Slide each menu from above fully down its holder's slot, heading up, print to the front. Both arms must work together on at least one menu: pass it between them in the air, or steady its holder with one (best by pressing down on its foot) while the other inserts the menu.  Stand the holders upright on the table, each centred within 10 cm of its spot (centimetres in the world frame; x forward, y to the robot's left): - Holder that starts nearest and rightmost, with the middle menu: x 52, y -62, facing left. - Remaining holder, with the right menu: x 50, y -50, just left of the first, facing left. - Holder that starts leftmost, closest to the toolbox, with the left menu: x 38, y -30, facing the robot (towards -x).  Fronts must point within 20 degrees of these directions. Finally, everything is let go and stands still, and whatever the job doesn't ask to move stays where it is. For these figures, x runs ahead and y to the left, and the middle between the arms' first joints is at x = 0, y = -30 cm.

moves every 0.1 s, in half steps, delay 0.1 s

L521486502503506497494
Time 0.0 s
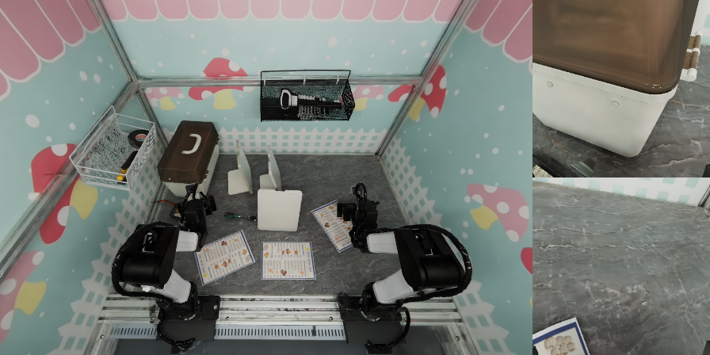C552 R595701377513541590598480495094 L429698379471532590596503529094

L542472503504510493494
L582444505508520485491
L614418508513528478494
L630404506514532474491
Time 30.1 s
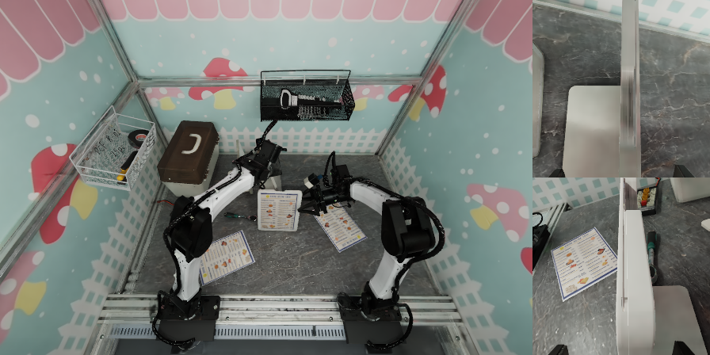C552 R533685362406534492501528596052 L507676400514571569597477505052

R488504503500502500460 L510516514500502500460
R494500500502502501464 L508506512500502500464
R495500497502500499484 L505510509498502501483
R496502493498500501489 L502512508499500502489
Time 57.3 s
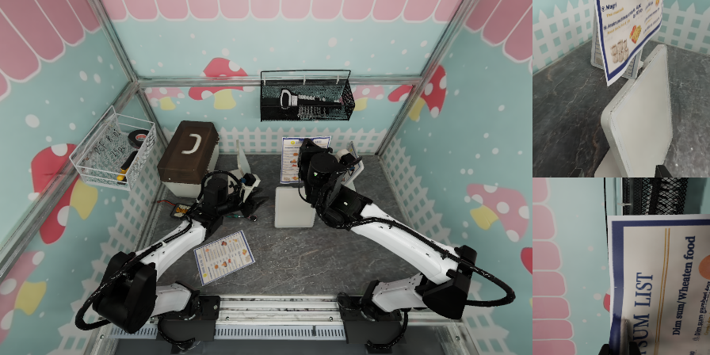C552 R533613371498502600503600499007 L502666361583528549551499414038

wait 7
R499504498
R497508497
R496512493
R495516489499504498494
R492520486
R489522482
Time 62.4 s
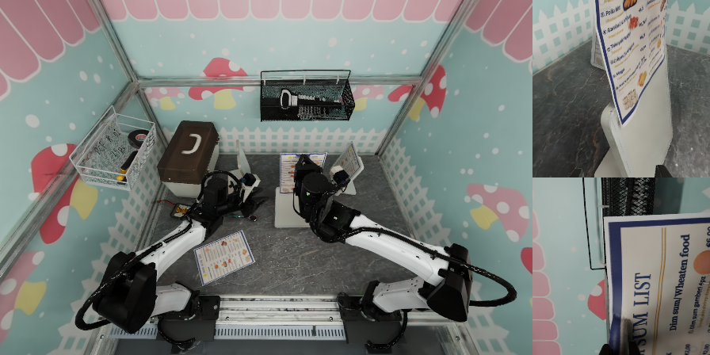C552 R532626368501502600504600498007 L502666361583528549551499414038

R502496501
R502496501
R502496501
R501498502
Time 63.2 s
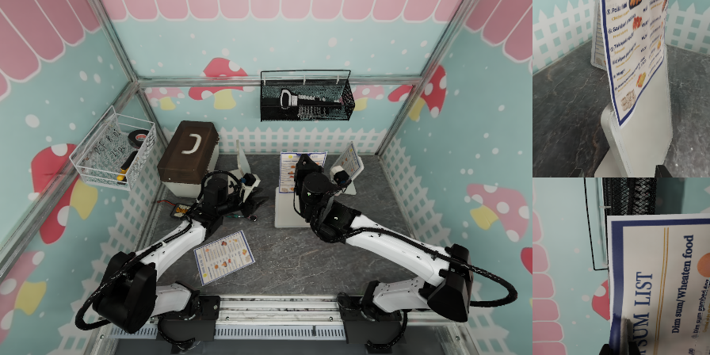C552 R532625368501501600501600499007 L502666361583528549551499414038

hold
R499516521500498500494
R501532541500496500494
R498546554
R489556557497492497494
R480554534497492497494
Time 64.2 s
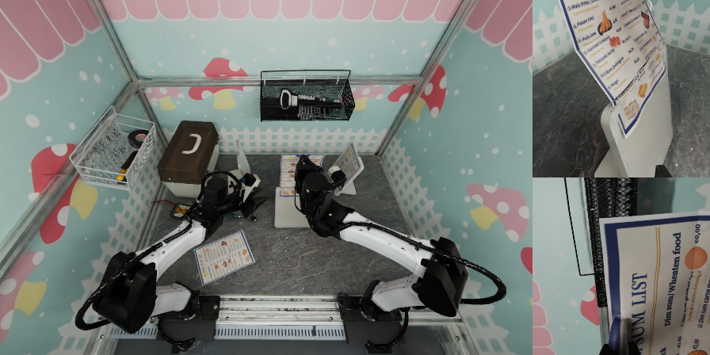C552 R534635375499501600501600499007 L502666361583528549551499414038

R491542496
R491534496
R489522499
R489512499
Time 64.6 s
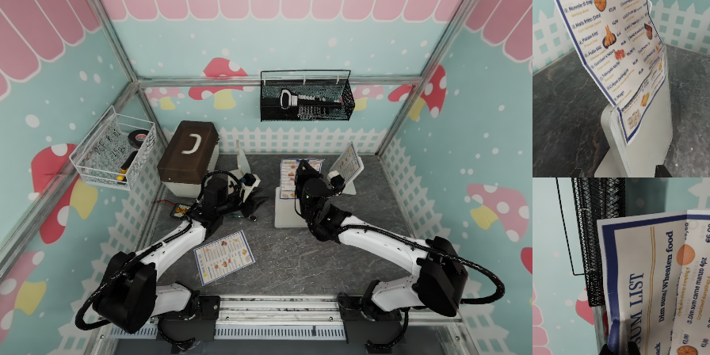C552 R534639375499501600501600499007 L502666361583528549551499414038

R490512501
R490514501
R490516501
R490516501
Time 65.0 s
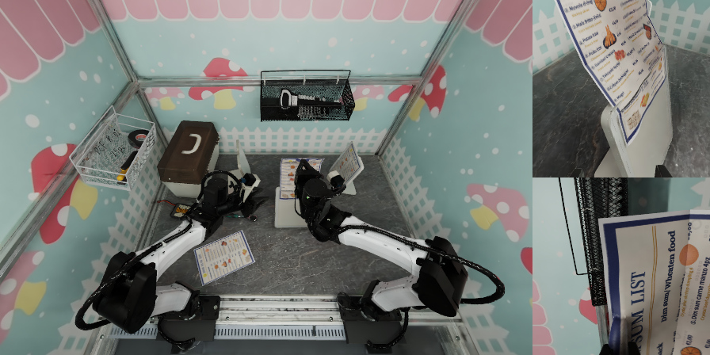C552 R534639375499500600500600500007 L502666361583528549551499414038

R492514502
R496508501
hold
hold
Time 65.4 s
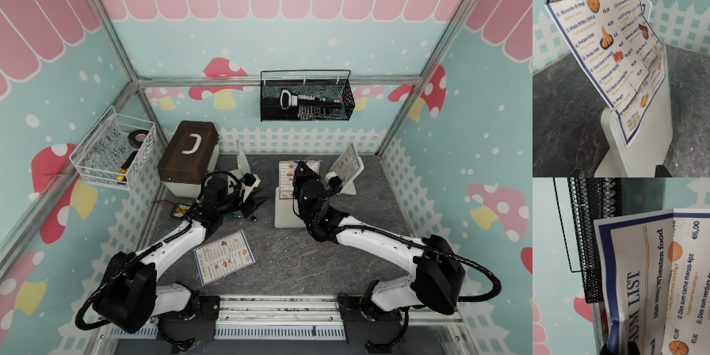C552 R533641375498501600501600499006 L502666361583528549551499414038

hold
R501486502
R499474504
R500462506
R500450508
R503446510
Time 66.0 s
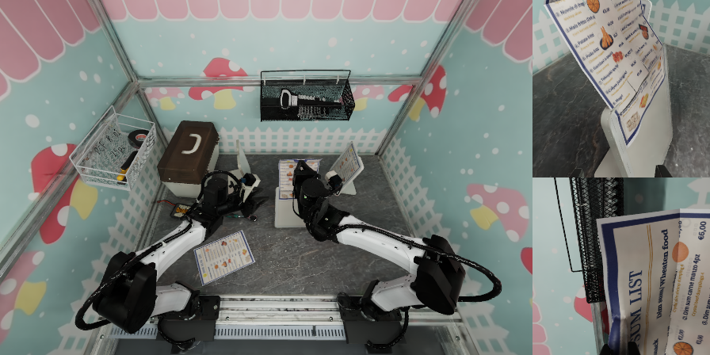C552 R532638375498501600501600499006 L502666361583528549551499414038

R505450509
R505452511
R505452509
R506464509
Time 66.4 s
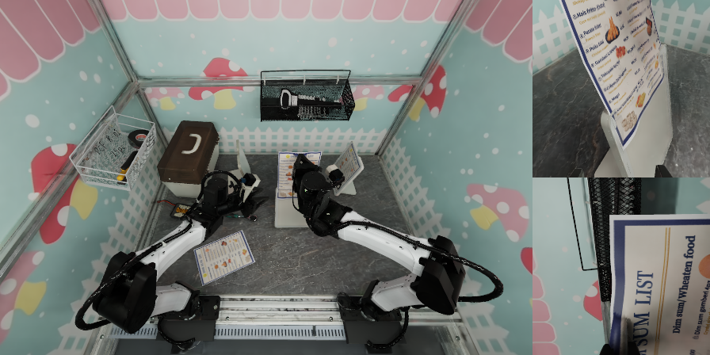C552 R532631376497500600500600500006 L502666361583528549551499414038

R506478507
R506490507
R506488507
R505486505
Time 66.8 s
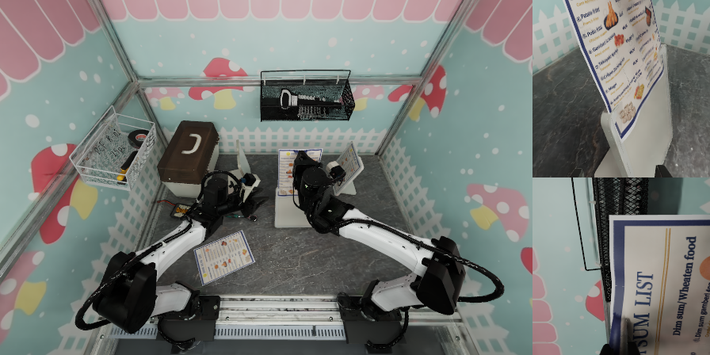C552 R532630376497501600501600499006 L502666361583528549551499414038

R502490501
hold
hold
hold
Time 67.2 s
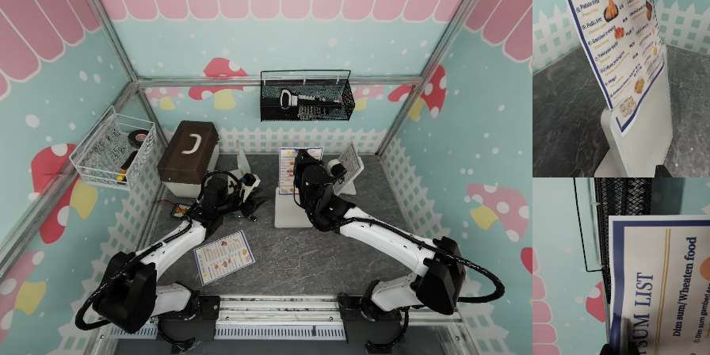C552 R532629377498501600502600499006 L502666361583528549551499414038

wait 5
R500498500490500501495
R500498500478500502495
R502500499469500502495
R502516499461500500500
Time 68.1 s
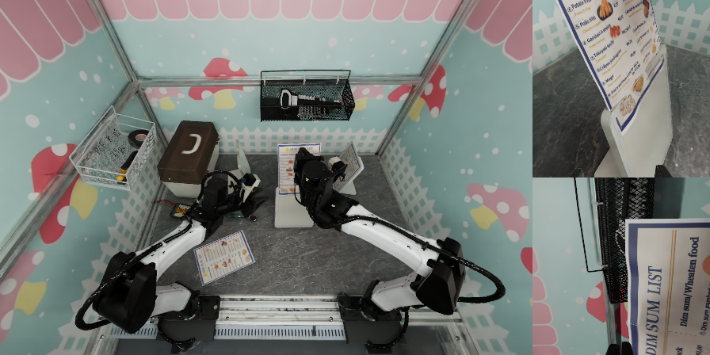C552 R532623377497505600499600495000 L502666361583528549551499414038

R500540500455500496500
R498552499450500493500
R499556496461500492500
R503552495473502493500
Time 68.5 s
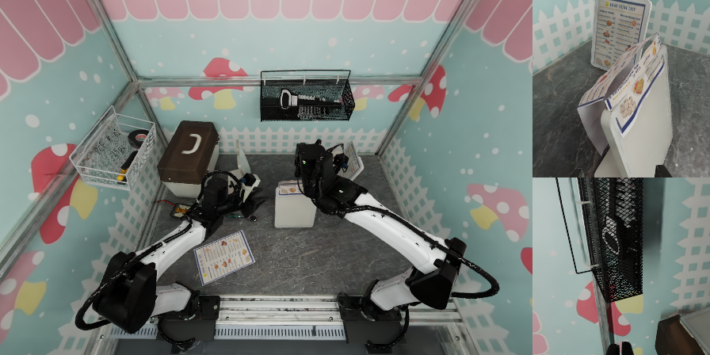C552 R532622377496520598498598480000 L502666361583528549551499414038

R505548495481502493500
R503534497488502495500
R502524499493502498500
R501518502
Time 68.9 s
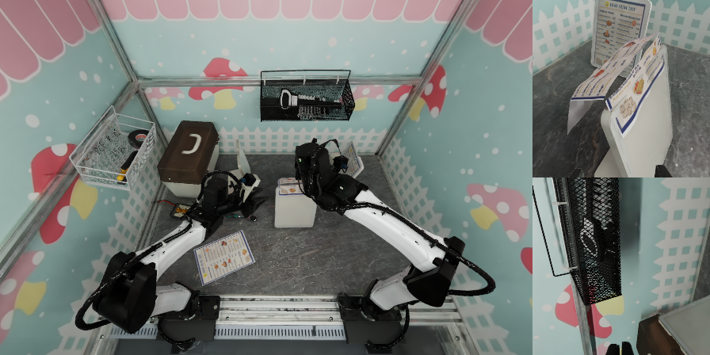C552 R532626376497528596502596472000 L502666361583528549551499414038

R501514502
R501512502
R500510500
R502508499
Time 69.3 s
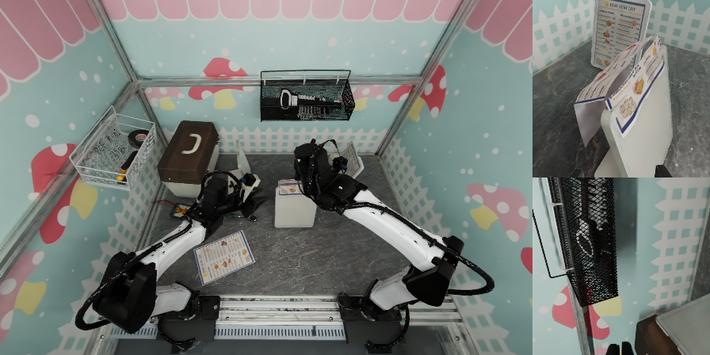C552 R532627376497529596501596471000 L502666361583528549551499414038

R502506499
R502506499
R502504499
hold
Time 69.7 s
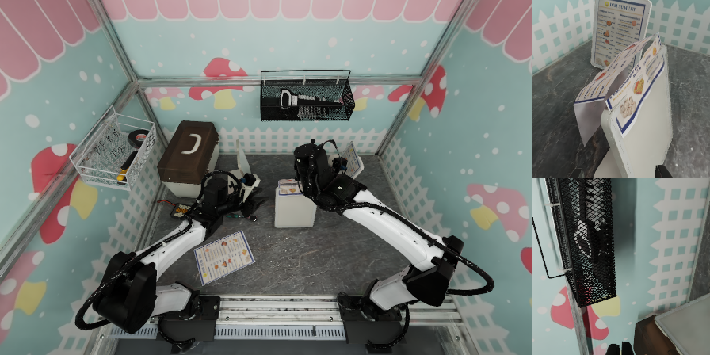C552 R532628376497529596501596471000 L502666361583528549551499414038

hold
hold
R502496499
R502496499
R502496499
R502496499
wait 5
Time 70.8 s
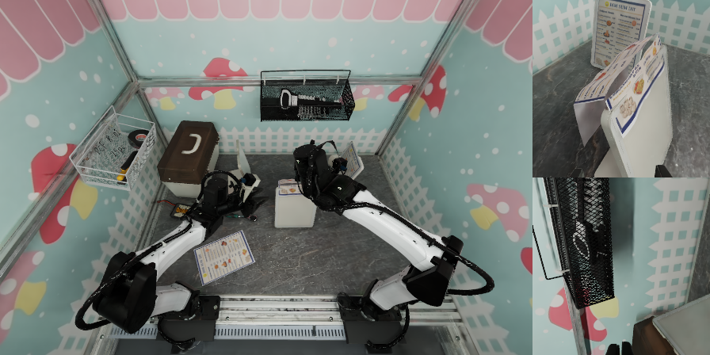C552 R532628376498530595502596470000 L502666361583528549551499414038

R502506501
R502516501501502502500
R505522503
R505516503502502506500
R506508500504502507500
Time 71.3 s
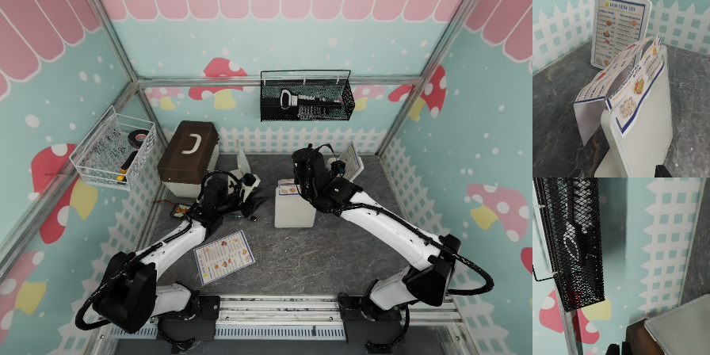C552 R532633377499531595503595469000 L502666361583528549551499414038

R505504496505502509500
R504502493506502509500
R504498493506502509500
R502498491506500509500
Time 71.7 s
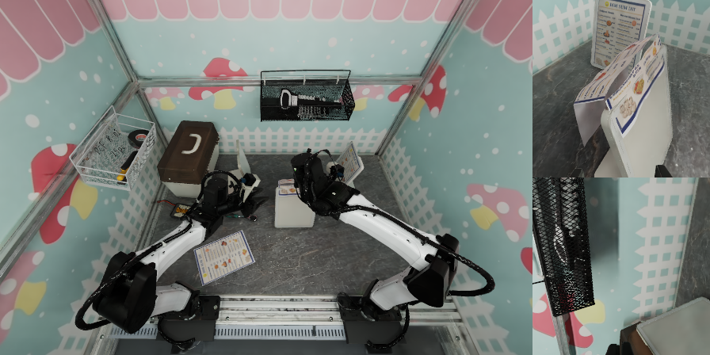C552 R533638377500532595503595468000 L502666361583528549551499414038

R502500491506500509500
R501504489504500507500
R499506490504500507500
R497496490504500507500
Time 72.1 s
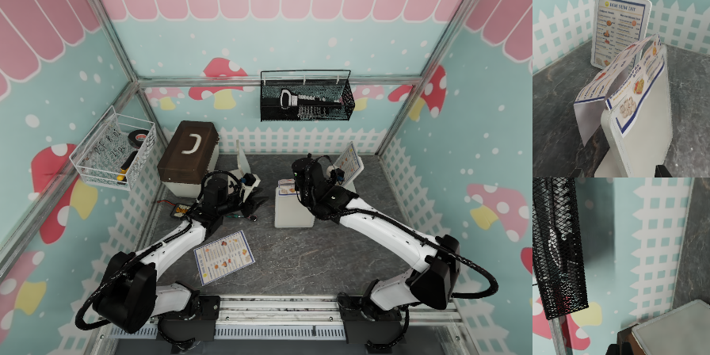C552 R534641376500531595503595469000 L502666361583528549551499414038

R498490492505500509500
R496482493506500509500
R496482493506500507500
R496484493504498507500
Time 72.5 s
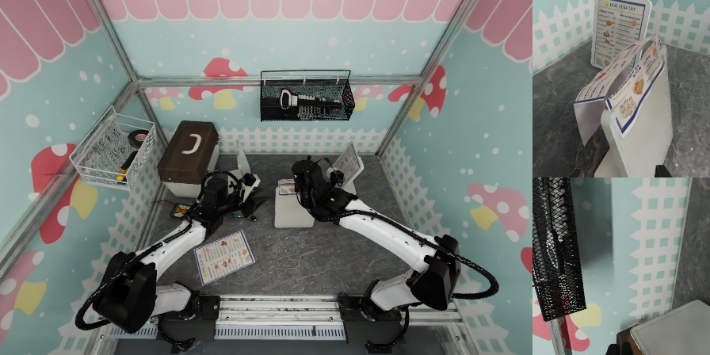C552 R534642376501531595502595469000 L502666361583528549551499414038

R496484493504498505500
R498486494504498505500
R497492497
hold
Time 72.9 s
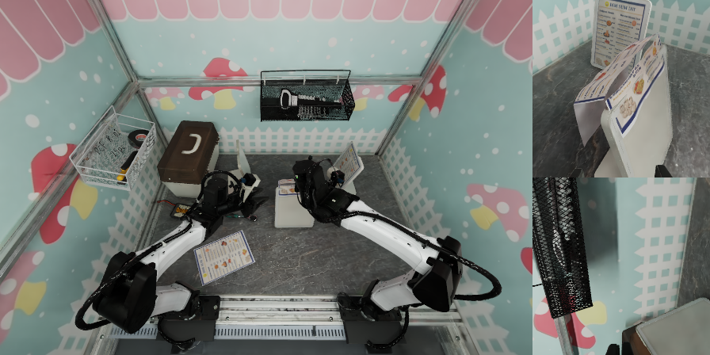C552 R534640375500529596500596471000 L502666361583528549551499414038

R498504501
R498504501
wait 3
R499492502
R497480505
R498470507
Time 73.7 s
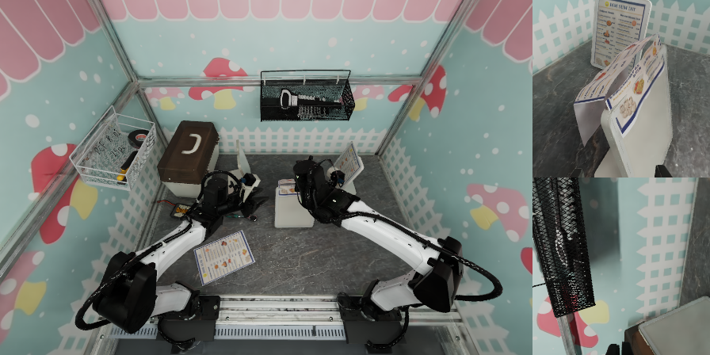C552 R534640375499529596499596471000 L502666361583528549551499414038

R498460509
R499464511
R499472513495500495500
R497480513494500493500
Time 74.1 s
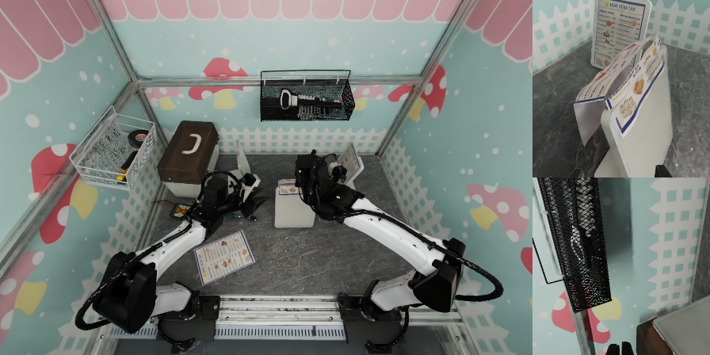C552 R533633375498526596497596474000 L502666361583528549551499414038

R498482515494500491500
R499494513494500491500
R501502510494500493500
R503510510494500493500
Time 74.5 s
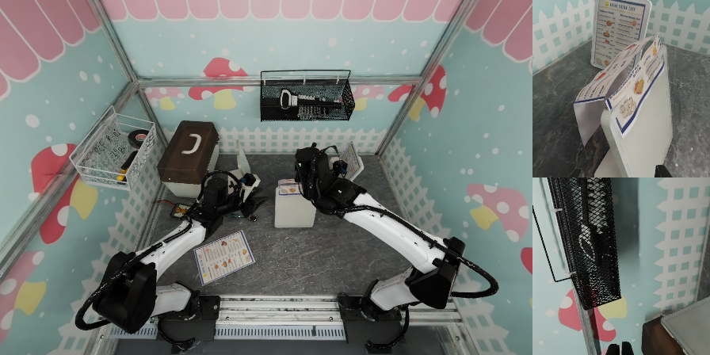C552 R533628376498527596497596473000 L502666361583528549551499414038

R501510510494500493500
R501508510494500493500
R501506510495500495500
R500506508
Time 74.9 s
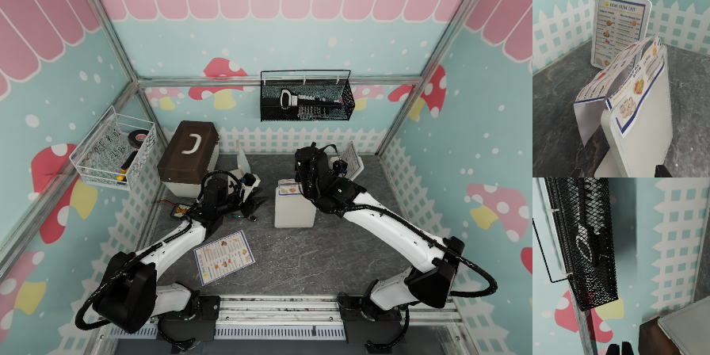C552 R533629377499528596498596472000 L502666361583528549551499414038

R501504504
hold
hold
hold
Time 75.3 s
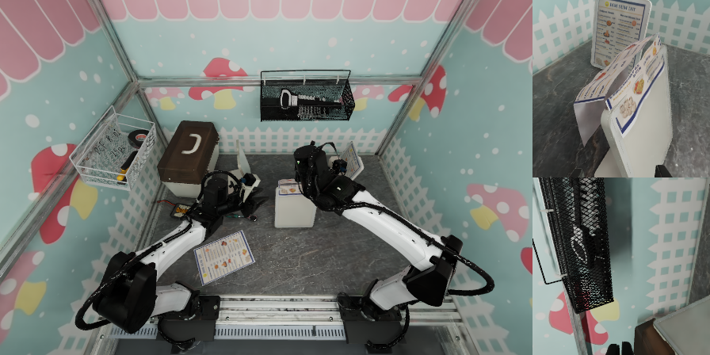C552 R533630377499530595499595470000 L502666361583528549551499414038

hold
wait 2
R500498500492500500500
R500498500483500498500
R499500498475500500500
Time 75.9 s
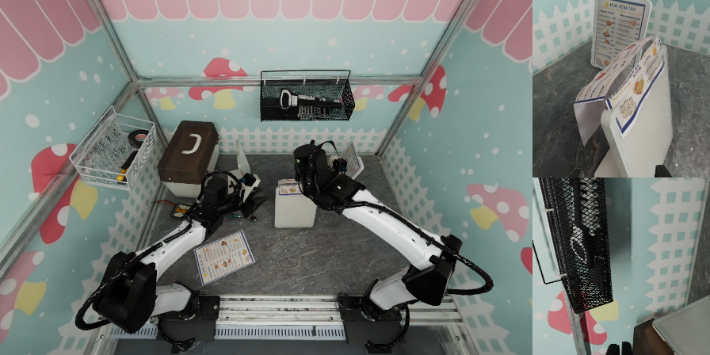C552 R533629378499531595500595469000 L502666361583528549551499414038

R503510495469500500500
R504522491464500497500
R506530490462500496500
R505534486460500496500
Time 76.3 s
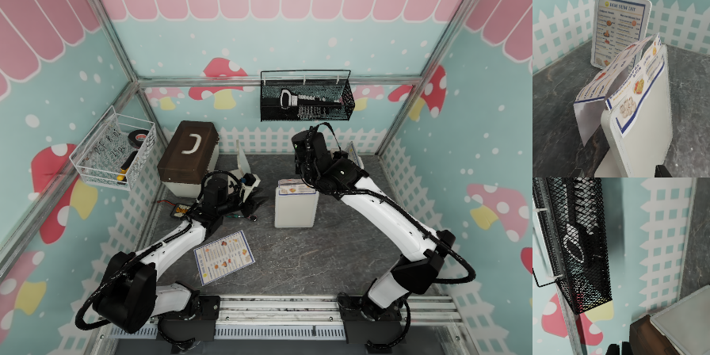C552 R532625379498543590499590457000 L502666361583528549551499414038

R507534486460502496500
R506532484468502496500
R508532483478502496500
R510532483484502496500
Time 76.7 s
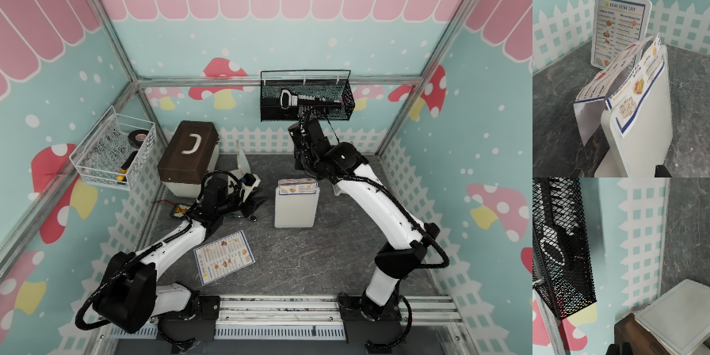C552 R532626378498554584500584446000 L502666361583528549551499414038

R508522490491502498500
R504516493
R505512495
R505512495
